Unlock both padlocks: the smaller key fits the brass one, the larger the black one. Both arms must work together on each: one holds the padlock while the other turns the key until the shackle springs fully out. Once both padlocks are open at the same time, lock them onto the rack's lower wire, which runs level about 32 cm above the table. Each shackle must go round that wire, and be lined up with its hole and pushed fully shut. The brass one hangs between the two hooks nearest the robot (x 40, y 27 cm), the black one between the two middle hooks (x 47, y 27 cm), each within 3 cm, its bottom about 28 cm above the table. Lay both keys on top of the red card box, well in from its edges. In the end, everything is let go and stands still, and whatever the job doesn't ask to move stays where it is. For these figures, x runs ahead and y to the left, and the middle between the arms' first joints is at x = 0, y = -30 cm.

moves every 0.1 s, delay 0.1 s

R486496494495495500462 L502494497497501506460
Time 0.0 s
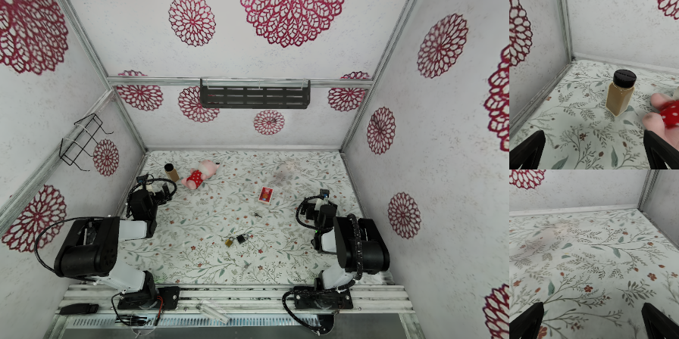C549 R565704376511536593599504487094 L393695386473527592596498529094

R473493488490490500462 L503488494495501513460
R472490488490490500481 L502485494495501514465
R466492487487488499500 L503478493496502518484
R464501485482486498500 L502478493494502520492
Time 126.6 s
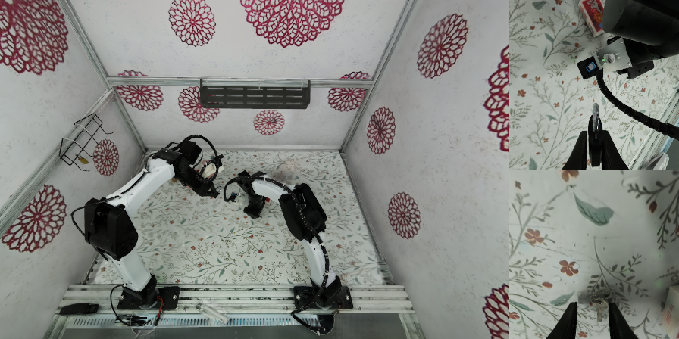C549 R503717361501600500544500590029 L459676362551586507564468429012

R505506503
R504504503
R504503504
R503503503
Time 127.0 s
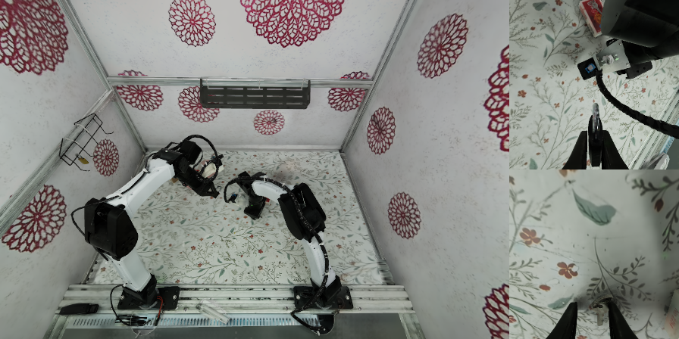C549 R503718361502600499544500590029 L459676362551586507563469429012

R504502503
R503502503
R502501501
hold
hold
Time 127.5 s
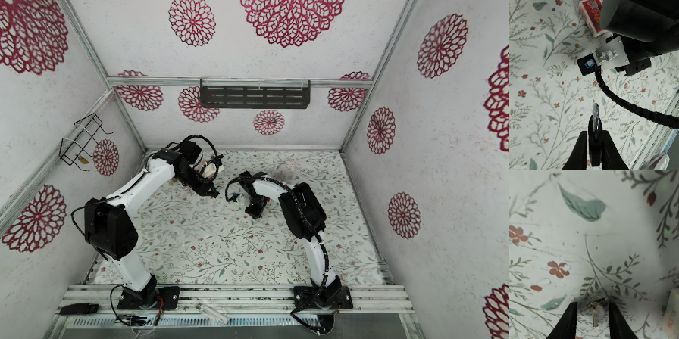C549 R504719361502600499545500589029 L459676362551586507563469429012

hold
R499502499
R499504500
R499504500
R499503499
R499502499500500500471
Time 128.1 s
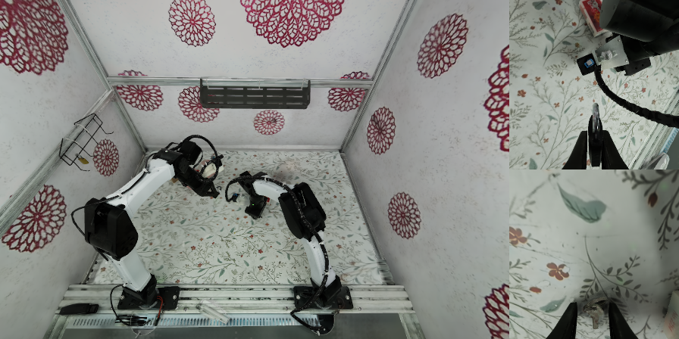C549 R504719362502600499545500589029 L459676362551586507564468429012

R499502499500500499471
R500502499500500499486
R500502499500500499486
R500502499500500499486
R500502499
R500502499
R500498499
R500494499
R500486499
R500478499
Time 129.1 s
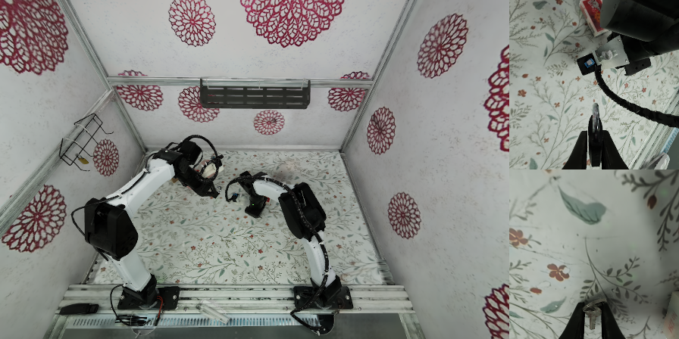C549 R504719362501600499545500589015 L459676362550586507564469430012

R500464500
R498451502
R498457502
R500466500
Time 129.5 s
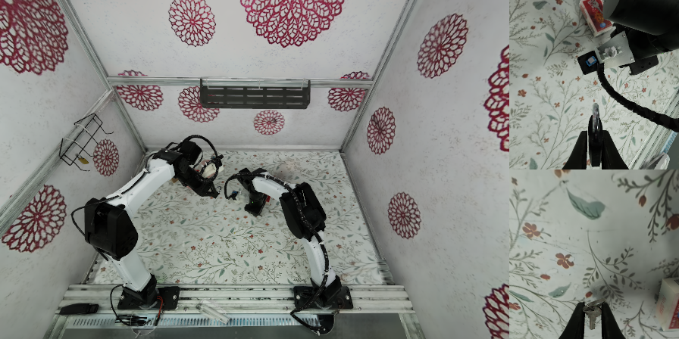C549 R503714362502600497545501589015 L459676362550586507564469430012

R502476498
R501478499
R499478502503500502490
R498478503503500502490
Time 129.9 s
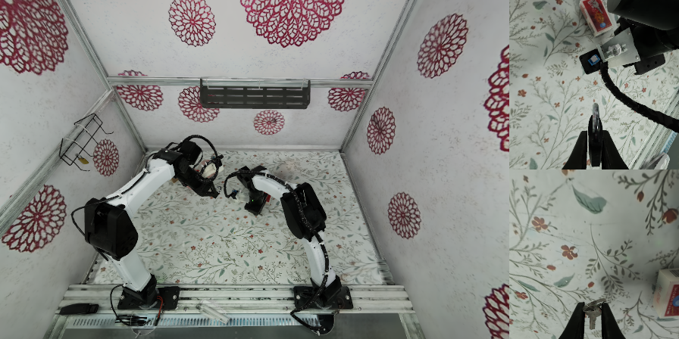C549 R504712361504600495545502589015 L459676362550586507564469430012

R497480503504500502490
R498486503503500502490
R500494501
hold
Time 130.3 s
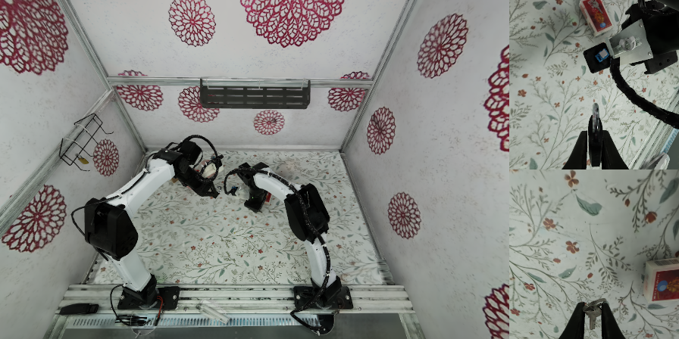C549 R504706361502600499545500589015 L459676362550586507564469430012

R500503500
R500503501
R500503501
R500503501
R500503501
R499503501
R500503501
R500503501
R500503500
R500503500
R500503500
R500503501
R500503501
R500503500
hold
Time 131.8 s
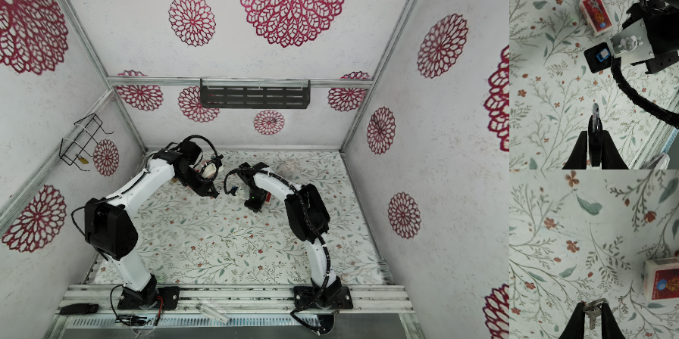C549 R504706361502600499545501589015 L459676362550586507564469430012

hold
hold
hold
R497492492503493501490
R494483484507485502490
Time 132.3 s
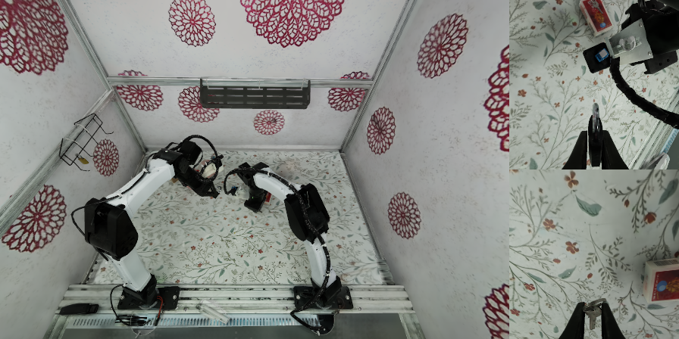C549 R503706362501600499545500589015 L459676362550586507564469430012

R492475475510479502490
R489465472513476504490
R485460474515474506490
R487463476514475505490
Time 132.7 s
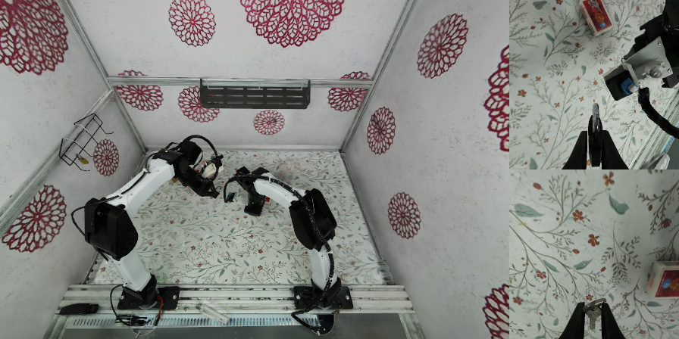C549 R503702355500600506528495596015 L459676362550586507564469430012

R489468475514475504490
R490471475513475504490
R490472473514475504490
R489471474514475504490
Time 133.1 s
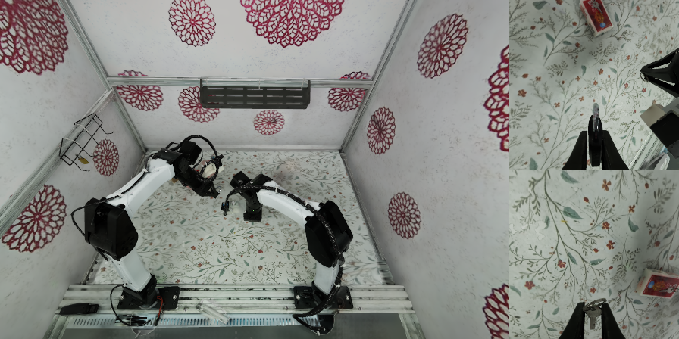C549 R500694348494598516504484599015 L459676362550586507564469430012

R488472474515475504490
R488474475515475505490
R490478477514478504490 L512500490495500498490
R490479480513480504490 L524500481489500496490
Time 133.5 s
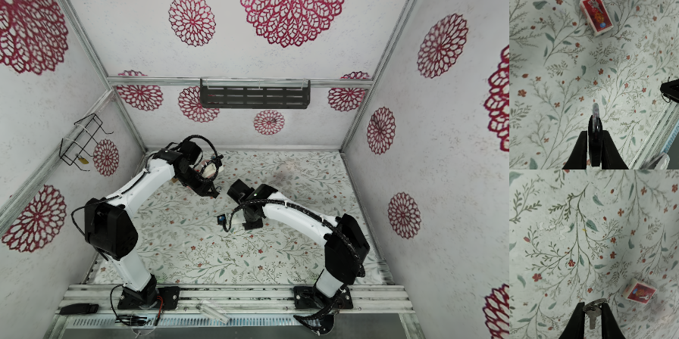C549 R498687340485596525480472594015 L459676362550586507564469430012

R490482483512483504490 L533500474485501495490
R491483483512483504490 L540500467481501494490
R492484482512483505490 L543497466479501493490
R492483483512484505490 L540493469480500493490
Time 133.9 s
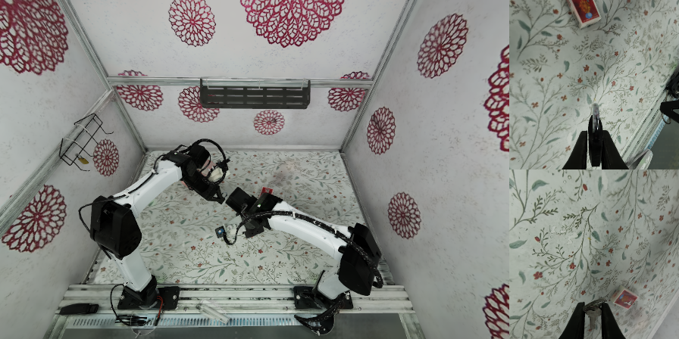C549 R496684335479593531464463586015 L467678356551586496563459434012

R491483483512484506490 L541490469480499493490
R489483482512484506490 L541490467479499494490
R490485483512485506490 L539490467479499495490
R489485482512484506490 L540491467478500496490
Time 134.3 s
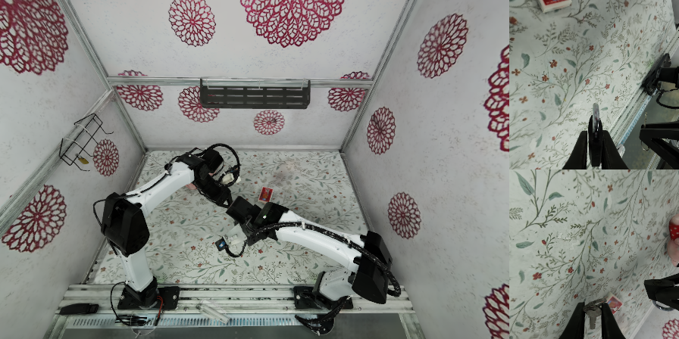C549 R494681330471589535452455575015 L478677347554582482562447442012

R489484482513484506490 L539491466477499497490
R489484483512485506490 L537491468478499498490
R488483480513483507490 L525490475483499498490
R488483479514483508490 L514489484488499498490
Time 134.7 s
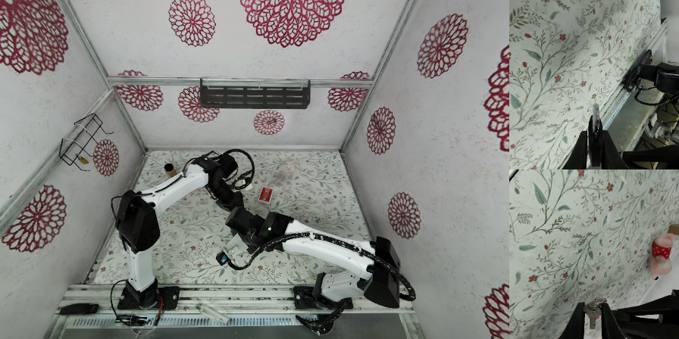C549 R491679325463585537441448562015 L489677339554578468562437452012

R490485483512486508490 L507489490492499498490
R494488496509492507490 L505490493494500498490
R498491509506496506490 L505491494495500498490
R501494512504498505490 L504492494495501498490
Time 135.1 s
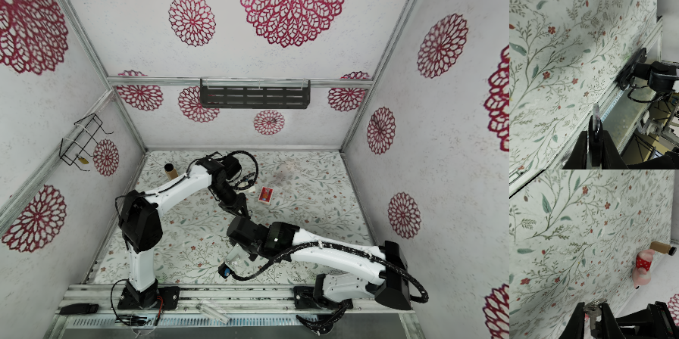C549 R489677321455581538435441548015 L491676337554576465562435456012

R502495513503499505490 L504494494496501498490
R501494509503499505490 L502496495497501498490
R500494507502498506490 L501498496
R500494507502498506490 L501499498
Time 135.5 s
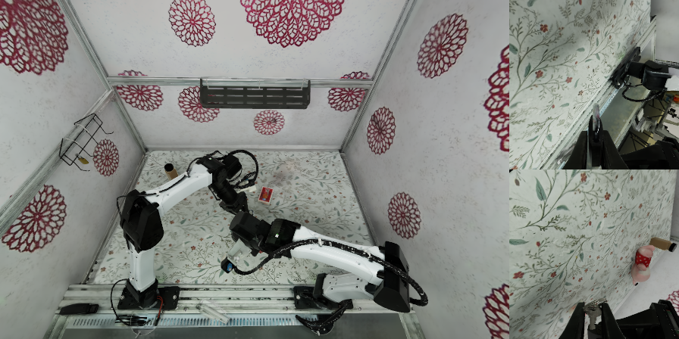C549 R491678325456580540435441547015 L491674336556574462561432458012

R501493507502499506490
R500493505502499506490
R498492502501498506490
R497493501501498506490
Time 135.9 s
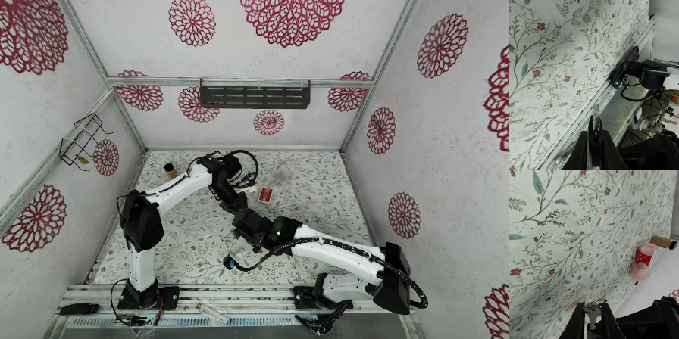C549 R492678328456580540435441547015 L492674336556573461561432459012

R497492500501499505490
R497492499502499505490
R497492499502499505490
R497492499502499505490
